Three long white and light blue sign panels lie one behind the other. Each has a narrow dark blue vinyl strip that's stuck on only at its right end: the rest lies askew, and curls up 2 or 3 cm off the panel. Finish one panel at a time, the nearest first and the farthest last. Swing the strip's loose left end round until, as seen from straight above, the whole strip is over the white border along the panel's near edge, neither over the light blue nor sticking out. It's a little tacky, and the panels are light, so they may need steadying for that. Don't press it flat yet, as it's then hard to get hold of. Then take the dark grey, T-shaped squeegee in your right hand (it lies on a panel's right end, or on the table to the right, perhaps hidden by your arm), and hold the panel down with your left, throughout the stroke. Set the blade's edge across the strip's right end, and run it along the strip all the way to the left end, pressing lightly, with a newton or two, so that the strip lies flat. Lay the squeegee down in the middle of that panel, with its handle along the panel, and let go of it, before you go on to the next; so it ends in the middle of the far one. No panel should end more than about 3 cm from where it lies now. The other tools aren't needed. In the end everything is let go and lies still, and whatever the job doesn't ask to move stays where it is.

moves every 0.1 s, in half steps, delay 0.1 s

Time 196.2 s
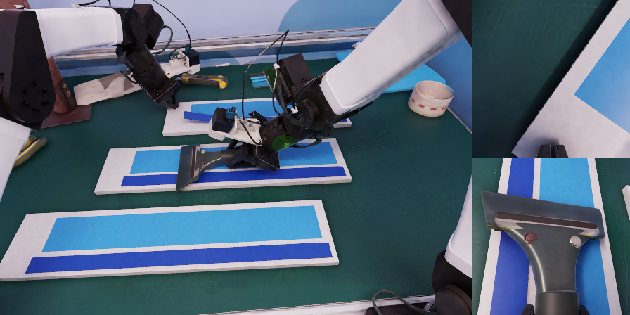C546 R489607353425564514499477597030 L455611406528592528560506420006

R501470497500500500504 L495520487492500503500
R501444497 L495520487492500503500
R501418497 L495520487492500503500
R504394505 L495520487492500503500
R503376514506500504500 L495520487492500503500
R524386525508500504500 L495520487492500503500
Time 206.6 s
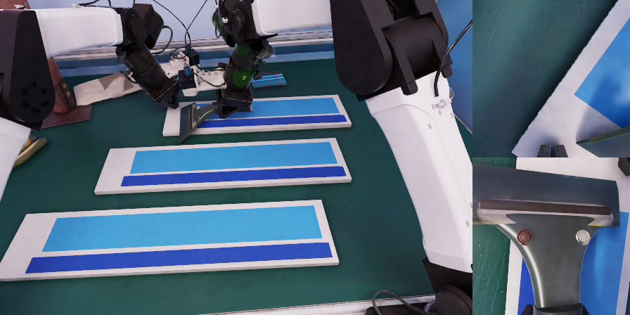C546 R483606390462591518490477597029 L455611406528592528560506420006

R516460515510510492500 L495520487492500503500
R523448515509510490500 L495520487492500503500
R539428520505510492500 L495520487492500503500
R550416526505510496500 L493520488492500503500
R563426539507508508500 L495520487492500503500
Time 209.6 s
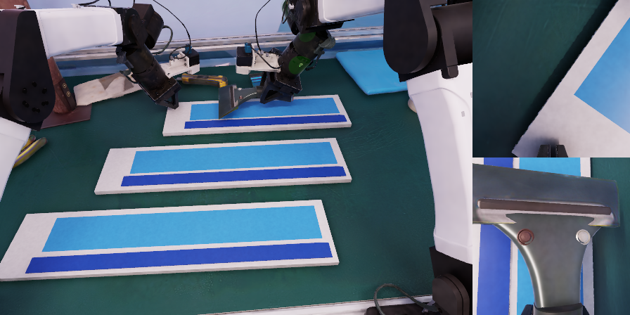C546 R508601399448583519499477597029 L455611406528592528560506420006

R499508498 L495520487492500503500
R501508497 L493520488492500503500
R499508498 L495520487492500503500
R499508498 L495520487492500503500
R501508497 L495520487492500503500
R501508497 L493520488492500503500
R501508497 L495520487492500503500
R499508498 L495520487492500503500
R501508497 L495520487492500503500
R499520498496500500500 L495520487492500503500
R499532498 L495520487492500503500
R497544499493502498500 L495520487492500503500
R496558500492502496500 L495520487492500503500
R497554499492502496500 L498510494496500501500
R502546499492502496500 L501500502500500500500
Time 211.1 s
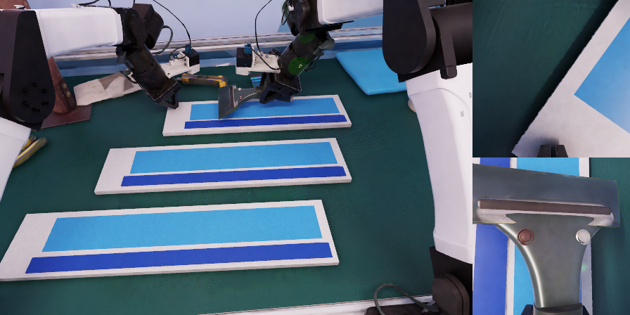C546 R508604400448583518499478597029 L455611406528592528560506420006

R502532499495502498514
R502524499497502497514
R502524499495502498510
R503526497495502498500
R503526497495502498500
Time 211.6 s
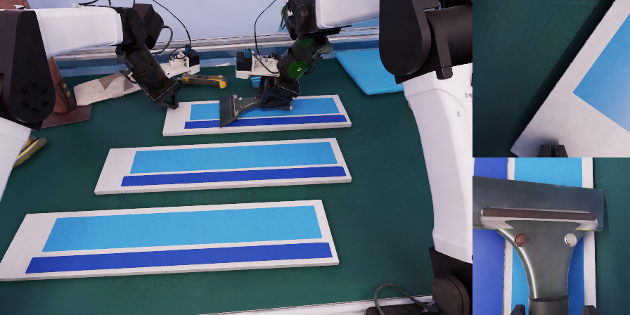C546 R508605400448583518499478598042 L455611406528592527560506420006

R503524497495502498500
R502504495495502498506 L503488508506500498500
R502482495495502498506 L504476511508500497500
R506450498497502499512 L502454512509500497500
R507422502499502498509 L504430511509500497500
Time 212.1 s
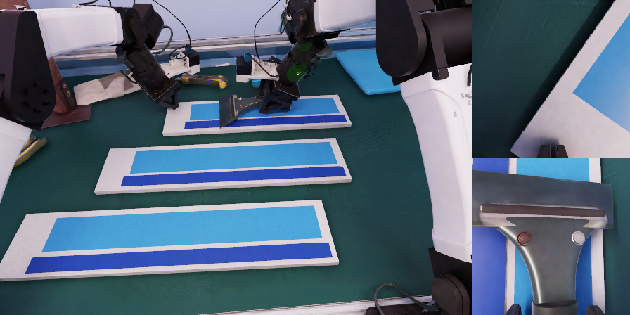C546 R508607400449584516499481598052 L455611406528592527560506420006

R516406503502500499506 L503408508509500497500
R527398499 L505386513513500495500
R530408493 L509378524521502492500
R535414491 L511380530524502491500
R527430492 L513402529523502492500
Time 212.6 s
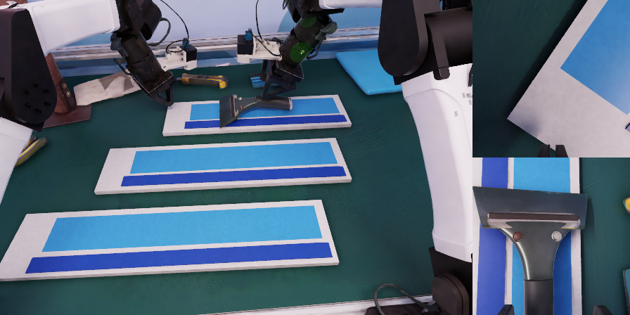C546 R510596401449585516500482598057 L454605402524595521560502420006

R514442491 L514414531524502491500
R505448492505498502500 L513424536526502490500
R503448497507498502500 L516430537526502490500
R502448499510498503500 L516430537526502488500
R501446502510498503500 L516430537526502488500
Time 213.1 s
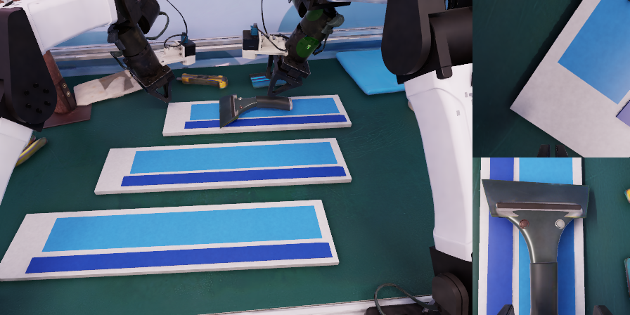C546 R512595400450586513500485599057 L453603401524595520560502420006

R501450502510498503500 L516430537526502488500
R501462502508498504500 L514432533524502489500
R502482499 L512436527520502491500
R502502499 L510444522516502492500
R500510500 L507464512511500496500
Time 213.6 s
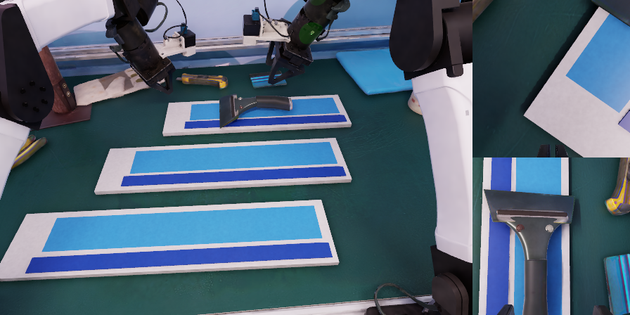C546 R512587400449584518499479598057 L455597405527592527560506420006

R499512498 L501492502
R497512499 L496512495
R497512499 L497524492492500503500
R500512500 L497524492492500503500
R500512500 L497520492494500502500
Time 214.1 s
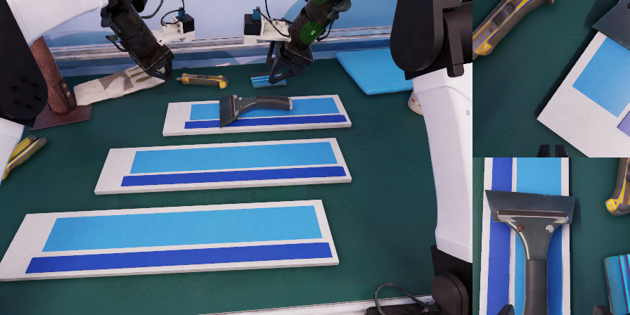C546 R512587400449584517499479598057 L455592407529590532560510420006

R500512500 L498520494
R500512500 L496518495
R500512500 L497514499
R499512498 L497512499
R499512498 L497512499
R499512498 L497512499
R501510497 L497510499
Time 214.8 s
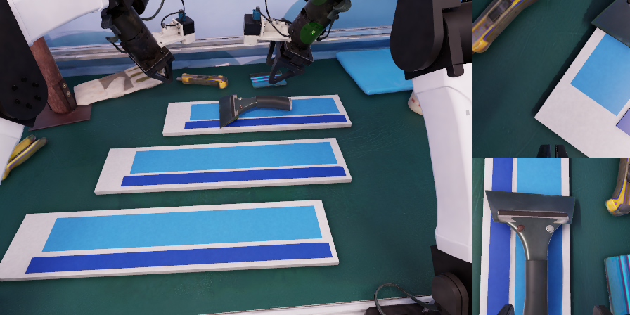C546 R512587400448584517499479598057 L455593406529590531559509420006

R501508497 L499510498
R499504498 L499510498
L499510498
L499508498
L500506500
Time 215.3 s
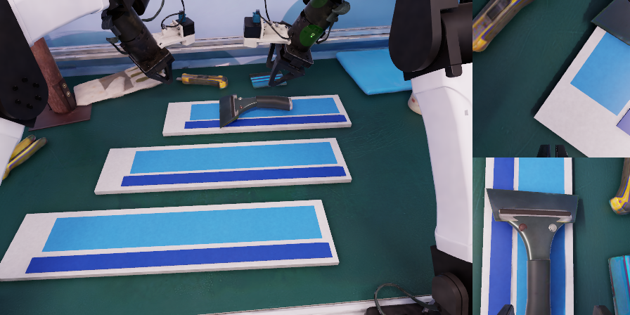C546 R512589400449584516499481598057 L455594406528591531559509420006

hold
hold
hold
hold
hold
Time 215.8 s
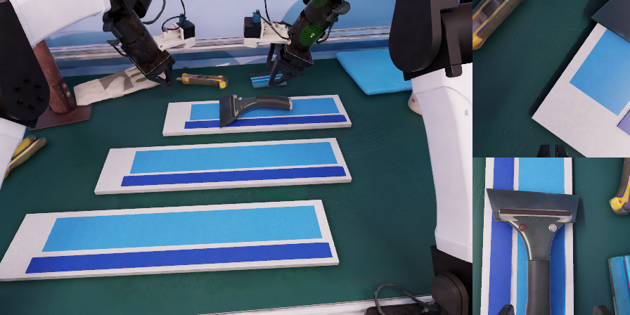C546 R512589400449584516499481598057 L455595406528591530559508420006

done
